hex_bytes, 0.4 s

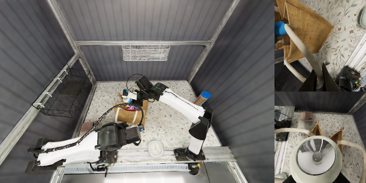R -49 538 341, -68 73 9, 3 -9 100, 33. L -72 581 180, 8 82 56, 27 53 -81, 10. Camera 796, 0 78 63, 100 0 0

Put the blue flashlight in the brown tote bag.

76A7E689B80A7C67CDFFF800800800800800800FFF
